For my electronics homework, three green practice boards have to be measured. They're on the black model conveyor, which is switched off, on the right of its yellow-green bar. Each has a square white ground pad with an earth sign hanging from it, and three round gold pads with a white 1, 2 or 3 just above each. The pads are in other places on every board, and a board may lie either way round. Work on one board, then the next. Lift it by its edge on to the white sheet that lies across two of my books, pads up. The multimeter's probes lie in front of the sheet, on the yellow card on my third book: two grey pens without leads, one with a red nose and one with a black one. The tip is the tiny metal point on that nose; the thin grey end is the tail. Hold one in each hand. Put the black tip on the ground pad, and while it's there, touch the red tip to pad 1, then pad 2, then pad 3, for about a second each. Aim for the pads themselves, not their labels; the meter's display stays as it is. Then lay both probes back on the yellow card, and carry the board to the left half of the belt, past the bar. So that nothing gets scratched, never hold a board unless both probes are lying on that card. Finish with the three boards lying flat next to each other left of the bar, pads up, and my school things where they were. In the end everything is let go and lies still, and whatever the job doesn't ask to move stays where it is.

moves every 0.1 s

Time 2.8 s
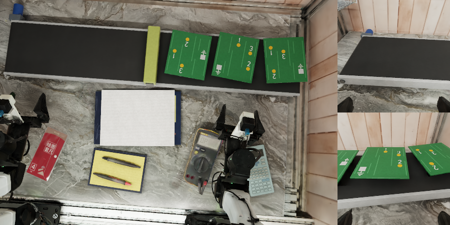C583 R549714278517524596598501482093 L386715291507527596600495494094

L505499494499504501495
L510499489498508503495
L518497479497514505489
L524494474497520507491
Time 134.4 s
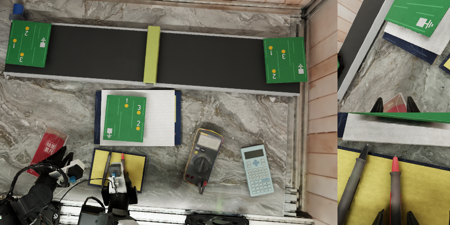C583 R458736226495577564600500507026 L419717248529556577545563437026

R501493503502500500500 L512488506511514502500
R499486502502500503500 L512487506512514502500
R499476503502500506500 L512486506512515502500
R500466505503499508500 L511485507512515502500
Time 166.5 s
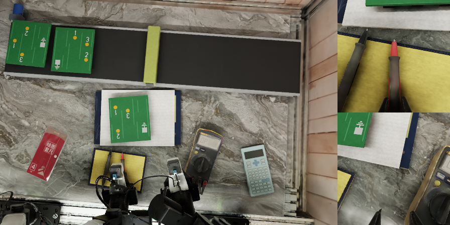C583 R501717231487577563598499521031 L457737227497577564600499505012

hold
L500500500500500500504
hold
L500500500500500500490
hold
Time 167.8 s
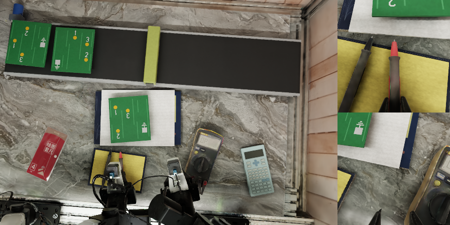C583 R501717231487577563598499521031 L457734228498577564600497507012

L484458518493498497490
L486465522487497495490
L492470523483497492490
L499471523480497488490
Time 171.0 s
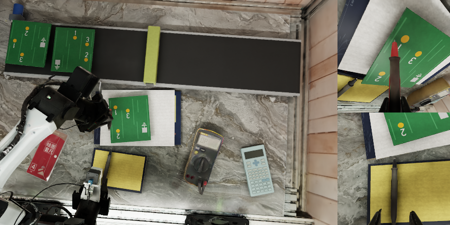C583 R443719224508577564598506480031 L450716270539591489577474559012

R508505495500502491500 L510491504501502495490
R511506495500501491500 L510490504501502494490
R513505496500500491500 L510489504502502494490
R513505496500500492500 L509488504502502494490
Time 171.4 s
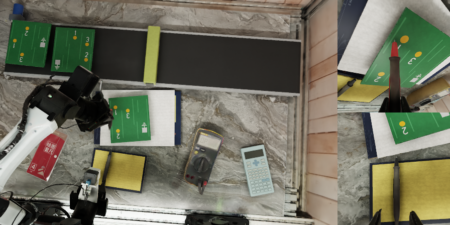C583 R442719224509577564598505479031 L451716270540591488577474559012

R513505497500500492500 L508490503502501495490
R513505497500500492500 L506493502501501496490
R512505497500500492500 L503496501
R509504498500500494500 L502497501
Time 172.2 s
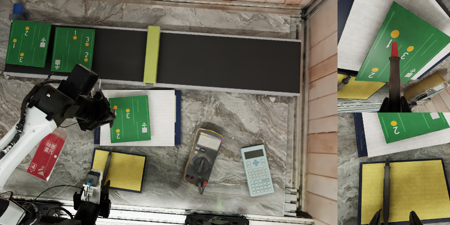C583 R445720223515576564598498479031 L453714271543589488576471558012

hold
hold
R496508507500500503500
R493515513500500506500
R491524518501500506500
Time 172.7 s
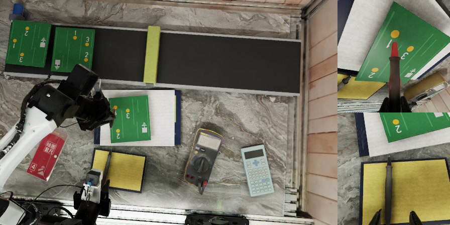C583 R445722224513576564598500480031 L452714271543589488576471558012

R490527520501500506500
R489524518501500506500
R492523513500500503500
R494521508500499501500
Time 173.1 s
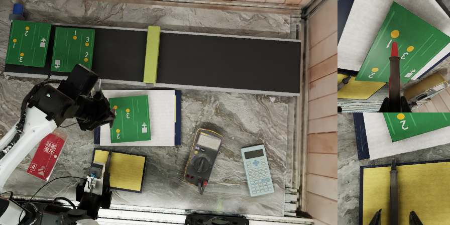C583 R443729228511576564598504479031 L452714271543589488576471558012

R497519506499499499500
R499517505
R500514505
R501513505499500498500
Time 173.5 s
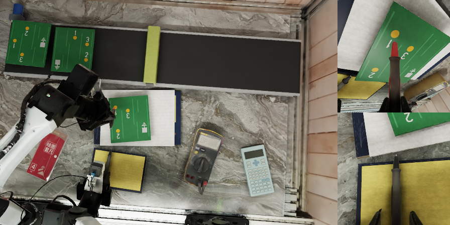C583 R443732228512576564598503479031 L452714271543589488576471558012

R502513504
R503514504499500497500
R502513504499500497500
R502510504
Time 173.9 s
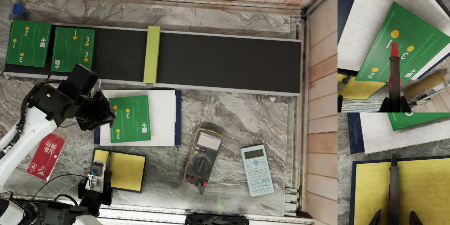C583 R443735228514576564598499479031 L452714271543589488576471558012

R501507504
R500504504
R500503504
R500503504
R500503504
R500503504
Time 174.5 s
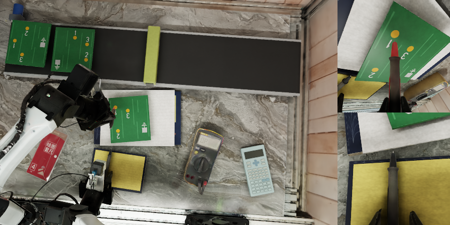C583 R444736229515576564598499479031 L452714271543589488576471558012

R499503502
R499502501
hold
hold
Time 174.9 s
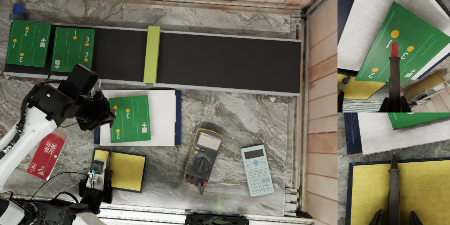C583 R444737229515576564598498479031 L452714271543589488576471558012

hold
hold
R500500499500500500485
R500500499500500500485
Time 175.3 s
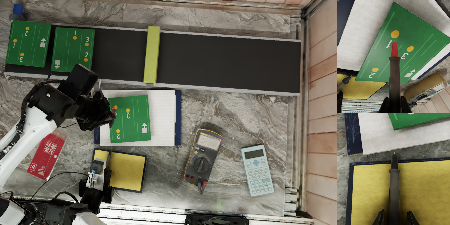C583 R444737229515576564598499479021 L452714271543589488576471558012

R500500499500500500486
R500500499500500500494
hold
hold
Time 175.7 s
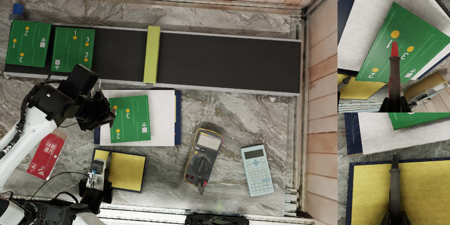C583 R444737229515576564598499479012 L452714271543589488576471558012

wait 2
R500500500500500500495
R500500500500500500495
hold
R500500500500500500504
hold
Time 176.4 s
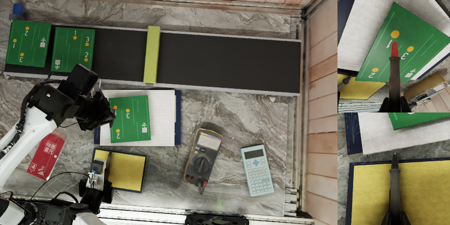C583 R444737229515576564598499479012 L452714271543589488576471558012

R500500500500500500490
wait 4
R500494501500500502490
R499487501
R502476503499500503490
R505464506499500504490
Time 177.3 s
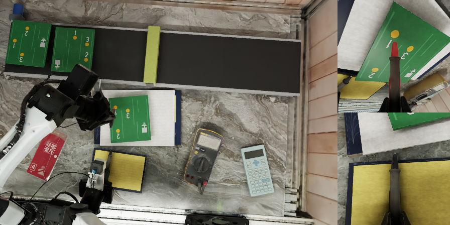C583 R444736230515576564598498479011 L452714271543589488576471558012

R511455509495501505490
R516450511492501506490
R519456511486501509490
R521464508482501511490
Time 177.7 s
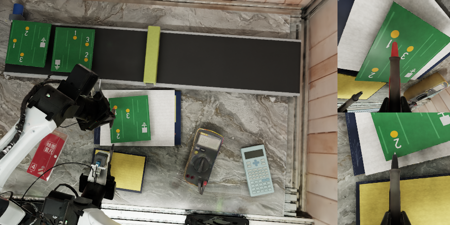C583 R448723235512580559597504476011 L452714271543589488576471558012

R521472506479500512490
R519476503477499514490
R517478502476499515490
R516478500476498517490
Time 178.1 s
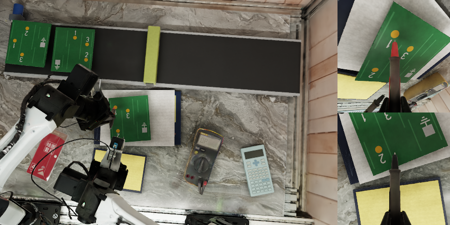C583 R456717240504591541595510469011 L452714271543589488576471558012

R515480501477498518490
R515482502477497519490
R515486503478497520490
R515488505478496521490
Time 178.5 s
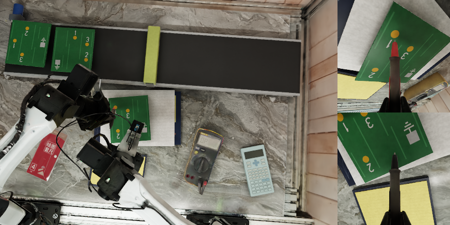C583 R463713245494597524592515463011 L452714271543589488576471558012

R514488504479496523490
R511486505480496523490
R503485499486495520490
R500484497488494519490
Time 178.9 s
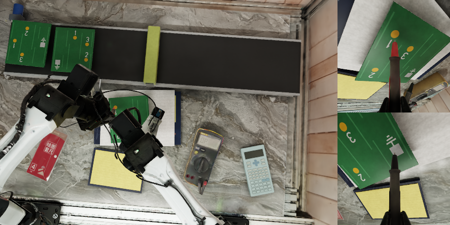C583 R472713250480598505587520454011 L452714271543589488576471558012

R498485498490494518490
R499485500490495517490
R499486502492497514490
R496488501493496513490
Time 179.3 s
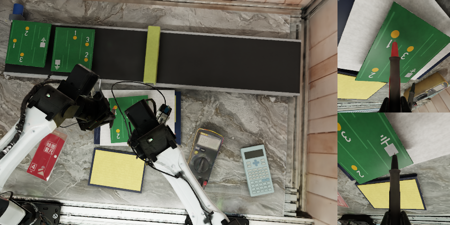C583 R475712251470595495585524452011 L452714271543589488576471558012

R493490501494496512490
R493491503494497512490
R494491504495498510490
R492492503496498509490
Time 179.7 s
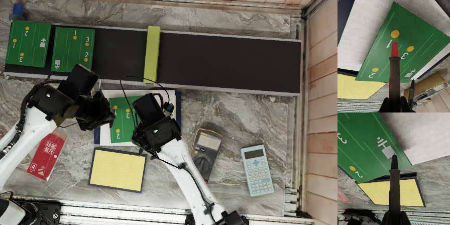C583 R476713252466593489584524451011 L452714271543589488576471558012

R491493501497497508490
R490493501498497508490
R490491501499498507490
R490489502500498507490
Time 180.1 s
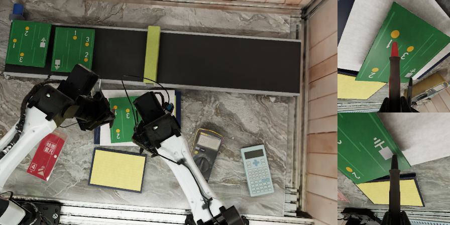C583 R476715252466593486584524451011 L452714271543589488576471558012

R490488502500498507490
R490488502500498507490
R491488502500498507490
R493490501500499506490
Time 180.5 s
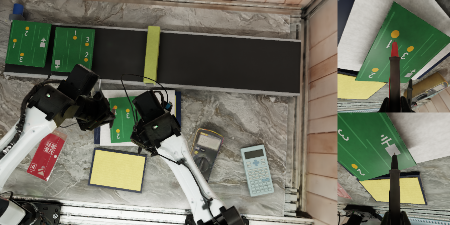C583 R475713252463592486584526452011 L452714271543589488576471558012

R495494500500499504490
R497496499
R499497500
R500498501
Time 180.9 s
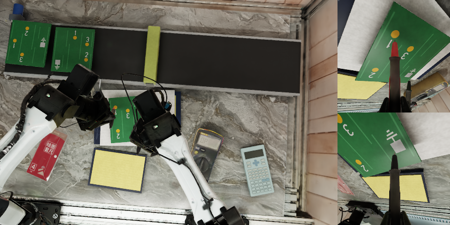C583 R474712252461591485583528452011 L452714271543589488576471558012

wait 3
R501501501
R503502502501501498490
R502504501
R502506501500501498490
R502508501499501497490
R502510501498501497490
R502511501498500497490
R502512501498501497490
R502510501498501497490
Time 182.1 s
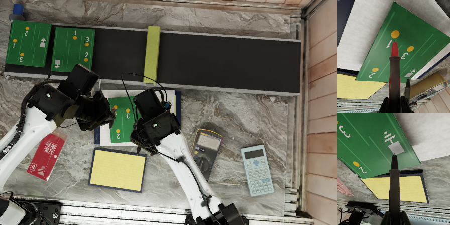C583 R474714252461591484583527452011 L452714271543589488576471558012

R502508501
R502507501
R502507501
R502506501
R502506501
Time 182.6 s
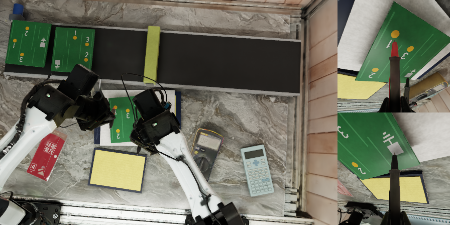C583 R474714252462591483584526452011 L452714271543589488576471558012

R502505501
R502504501
R502503501
R502503501
R502503501
R501503500
R501503500
R501503500
R501503500
R501503500
R501503500
R502503500
R502503499
R502502499 L502502502
R502503499 L504503504501500499490
R502503499 L504503504
R502502499 L504505504
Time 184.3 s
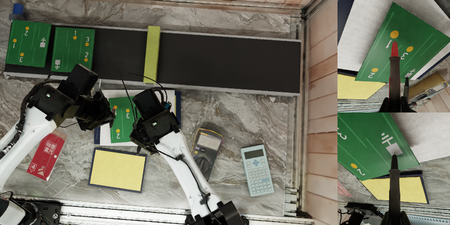C583 R474715252462591483583526451011 L453714271543589489576470558012

R502503499 L503507503500500500490
R502503499 L503509503
R501502499 L503511502499500501490
R501502499 L502512502
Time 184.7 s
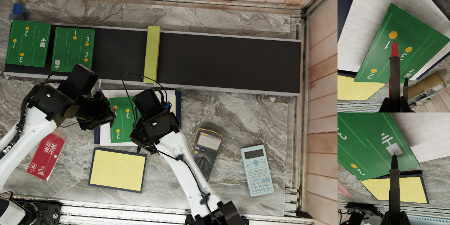C583 R474715252462591483583526451011 L453714271544589489576470558012

R502502499 L502514502498500502490
R501502500 L502514501
R501503500 L502513501
R501502500 L502513502
R501502500 L502513502
R501502500 L502513501
R501502500 L503510501
